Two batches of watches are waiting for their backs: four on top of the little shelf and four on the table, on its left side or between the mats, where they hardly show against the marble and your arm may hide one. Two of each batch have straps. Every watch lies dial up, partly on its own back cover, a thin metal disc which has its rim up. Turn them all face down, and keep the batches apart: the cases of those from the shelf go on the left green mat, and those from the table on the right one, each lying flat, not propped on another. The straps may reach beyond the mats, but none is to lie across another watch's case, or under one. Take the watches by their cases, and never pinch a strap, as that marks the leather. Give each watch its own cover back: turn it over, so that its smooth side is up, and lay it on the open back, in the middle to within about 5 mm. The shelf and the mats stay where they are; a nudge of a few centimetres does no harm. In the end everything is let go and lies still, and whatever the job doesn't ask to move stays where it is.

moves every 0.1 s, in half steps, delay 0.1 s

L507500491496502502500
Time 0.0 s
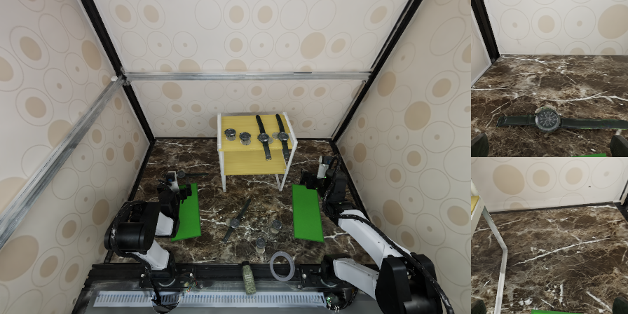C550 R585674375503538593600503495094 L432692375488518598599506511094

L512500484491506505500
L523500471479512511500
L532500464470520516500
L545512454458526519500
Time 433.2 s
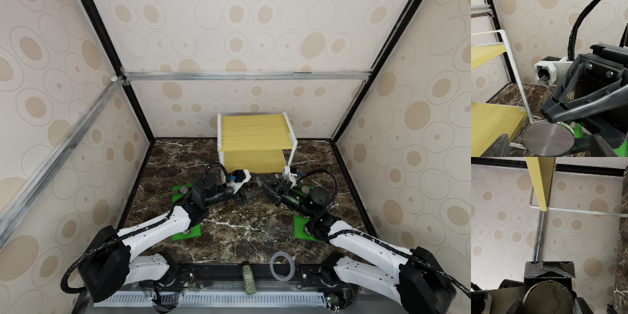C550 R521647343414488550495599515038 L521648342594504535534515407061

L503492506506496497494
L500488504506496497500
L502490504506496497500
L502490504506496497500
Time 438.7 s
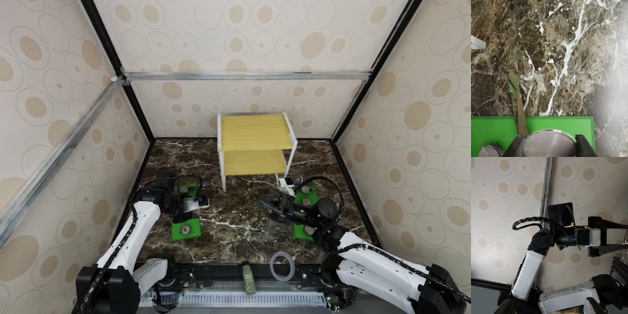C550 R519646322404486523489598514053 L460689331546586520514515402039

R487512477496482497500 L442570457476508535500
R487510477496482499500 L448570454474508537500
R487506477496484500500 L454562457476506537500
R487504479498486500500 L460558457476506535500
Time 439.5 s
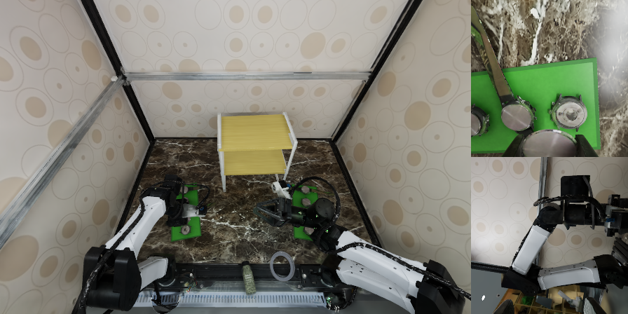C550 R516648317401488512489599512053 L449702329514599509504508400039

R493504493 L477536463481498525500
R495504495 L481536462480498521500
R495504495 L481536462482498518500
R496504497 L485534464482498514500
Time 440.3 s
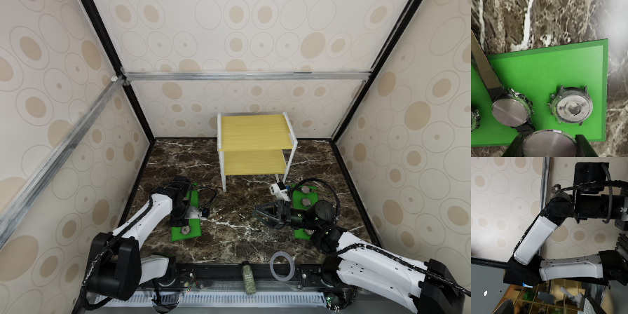C550 R515647315401487511488599512053 L446706329501600506504506400039

R498512502 L493518461484500504500
R498510502 L493518461484500502500
R498508502 L494514465486500502500
R498504502 L497506474490500501500
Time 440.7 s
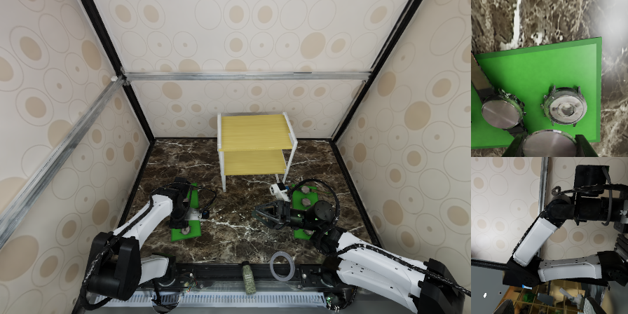C550 R515647315402487512488599511053 L446708327500600503504503400039

R498504500 L498502484494500501500
R498504500 L499500492
L500500496
hold
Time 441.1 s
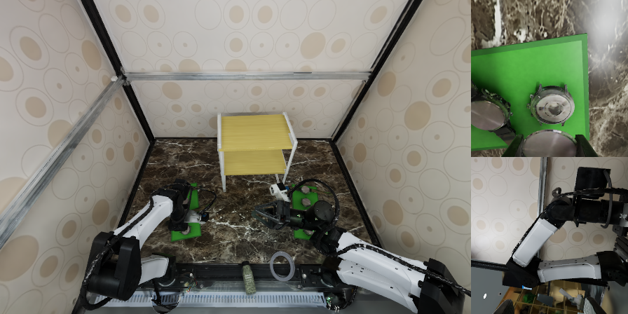C550 R515648315401487512489599511053 L445708325500600500504500400039

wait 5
L502506500
L502514500
L504522501
L505526507
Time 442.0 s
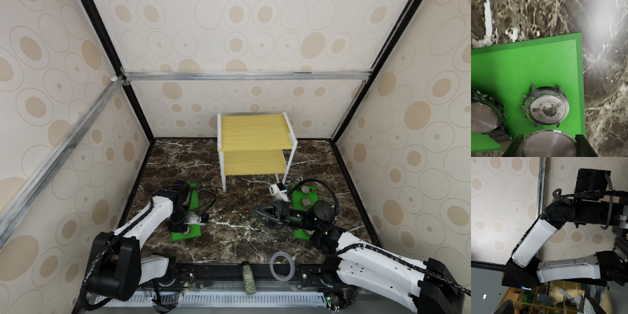C550 R515648315401488512489599511053 L445710323499600498504499400039

L505522509
L505522511
L505520511
L505522511
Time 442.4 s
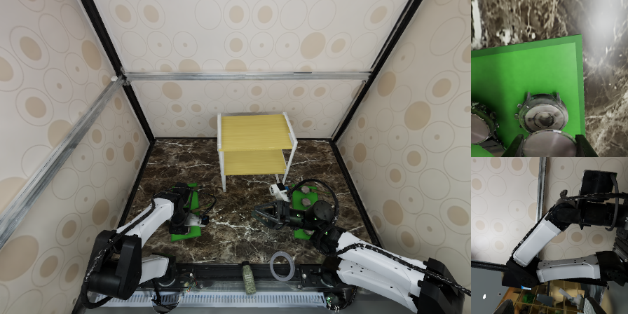C550 R515648315401488512489599511053 L445713323499600499504499400039

L505516511
L505516511
L505516511
L503514508
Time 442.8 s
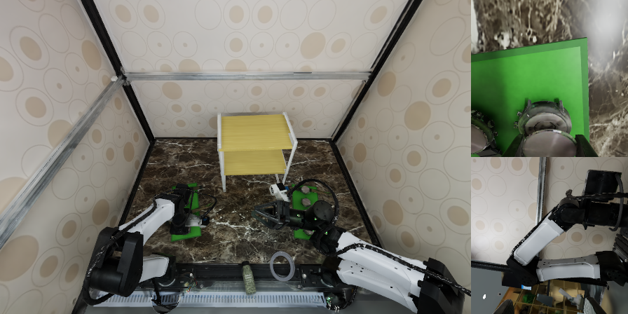C550 R515648315401488512489599511053 L445715323500600499504499400039

L503510508
L505506509
L503504508
L503504506
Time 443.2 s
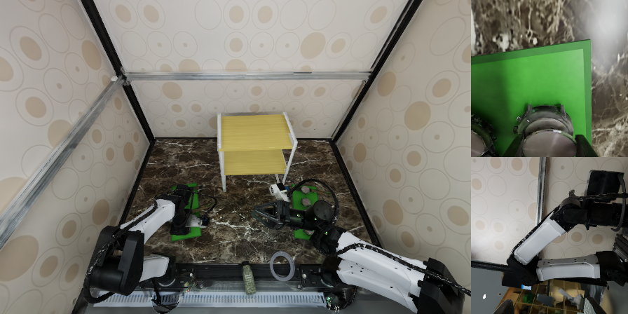C550 R515648315401488512489599511053 L445716324500600500504500400039

L503504506
L503504506
L502502504
hold
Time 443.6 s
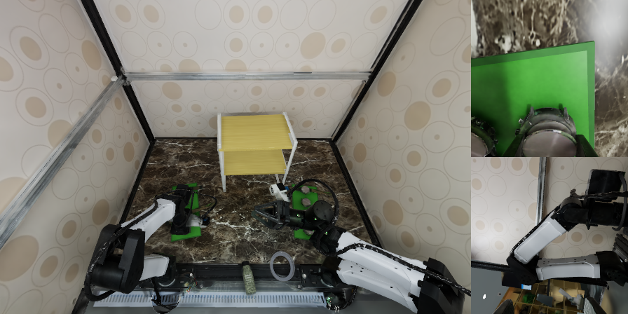C550 R515648315401488512489599511053 L446717324500600500504500400039

hold
hold
hold
L502500500500500500514
L502500500500500500511
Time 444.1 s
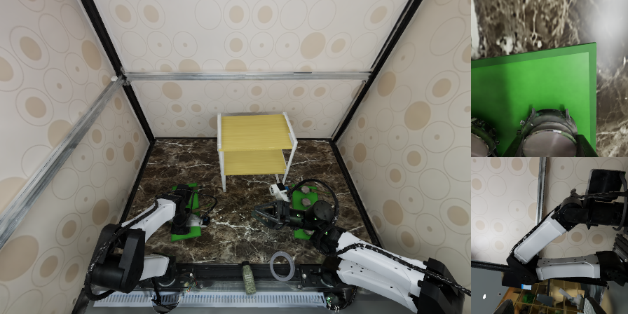C550 R515648315401488512489599511053 L446717324500600500504500400043

L500500500500500500506
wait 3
L500486500
L500472500
L496446500500496500500
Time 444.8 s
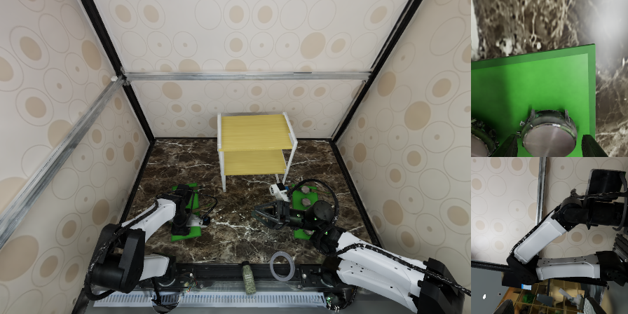C550 R515648315401488512489599511053 L446717324500600499504499400050

L494422503500494500500
L468424498502480500500
L439440483498468500500
L436462472494470501500
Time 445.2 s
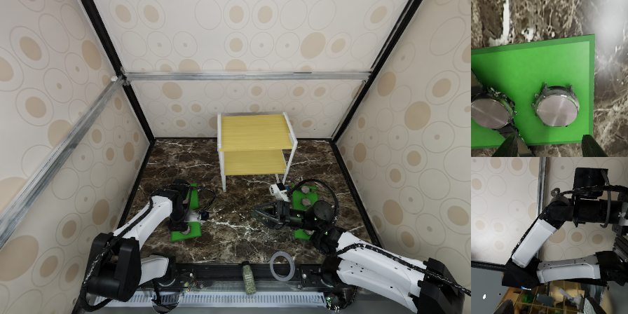C550 R515648315401488512489599511053 L442707325500600502513502401050

L436466472494472499500
L433464478496474499500
L434464484500474500500
L432462484500472500506
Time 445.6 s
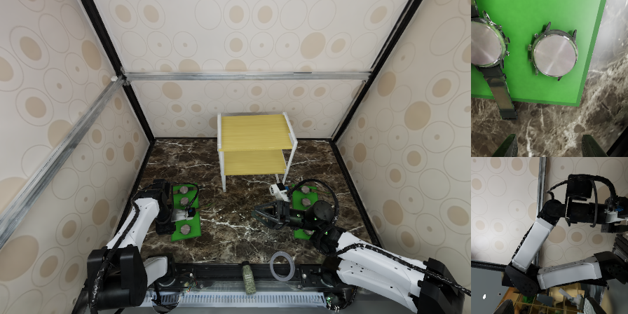C550 R515648315401488512489599511053 L430703321500600499535499406050

L435462482500472500506
L446466487500476500500
L454468488502476500500
L460472489500476498500
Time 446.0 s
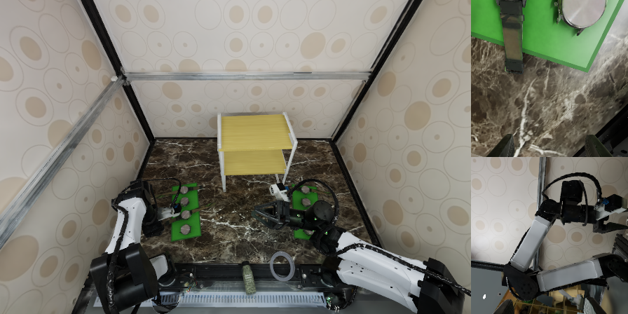C550 R515648315401488512489599511053 L421700319500600499550500414055

L463474491500476498500
L469476496502474498500
L477478497502476498500
L481480496502476500500
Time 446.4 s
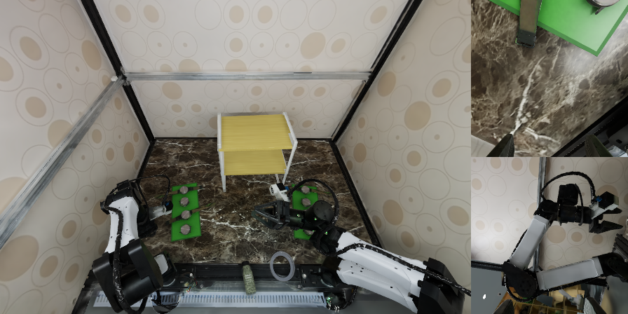C550 R515648315401488512489599511053 L415698317500600499563500422055

L484480498500478500500
L484482500500478500500
L482482500500476500500
L480482498502476500500
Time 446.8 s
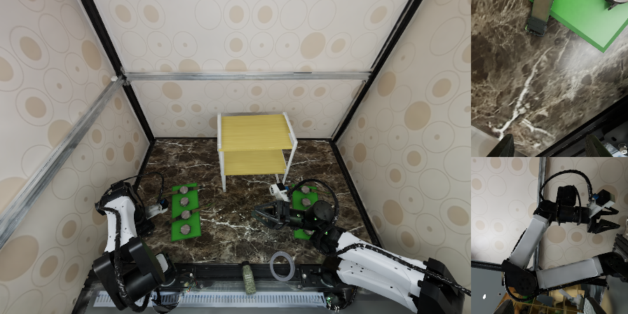C550 R515648315401488512489599511053 L412696316500600499571499429055

L484482498502480500500
L490484499502488500500
L496486502502494500500
L499488504
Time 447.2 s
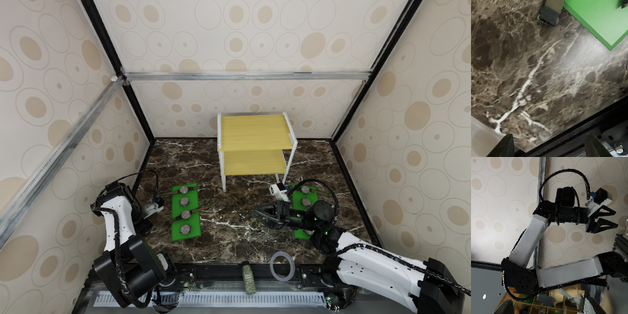C550 R515648315401488512489599511053 L411696316500600499576500435055

L499488504
L499488504
L498490502
L500494500
